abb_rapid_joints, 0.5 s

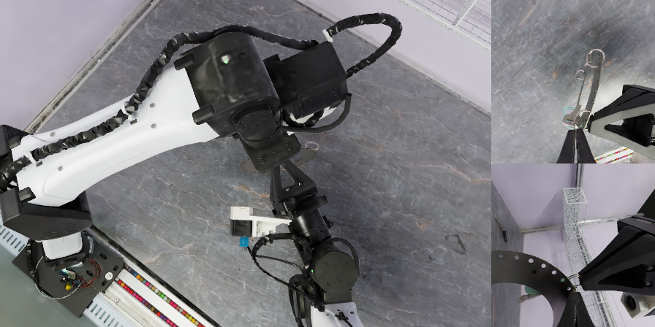R joints 42 112 43 82 -17 -81, 334 61 206, 50 84 22, -4 -23 97, 2. L joints -35 114 128 -91 -3 -6, 342 86 234, 20 -7 -98, -47 -88 -4, 1. Camera 169 7 769, 22 16 -96, 58 -81 0
T_ROB_R: MoveAbsJ [41.6,111.9,43.3,81.8,-17.1,-80.7], vmax, fine, tool0;
T_ROB_R: g_MoveTo 1.6;
T_ROB_L: MoveAbsJ [-34.8,113.9,127.6,-91.2,-3.4,-5.7], vmax, fine, tool0;
T_ROB_L: g_MoveTo 1.3;

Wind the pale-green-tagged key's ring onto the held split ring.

T_ROB_R: MoveAbsJ [41.8,113.3,43.0,79.0,-18.4,-80.4], vmax, fine, tool0;
T_ROB_R: g_MoveTo 0.0;
T_ROB_L: MoveAbsJ [-34.8,113.7,130.5,-91.6,-2.6,-5.3], vmax, fine, tool0;
T_ROB_L: g_MoveTo 0.0;
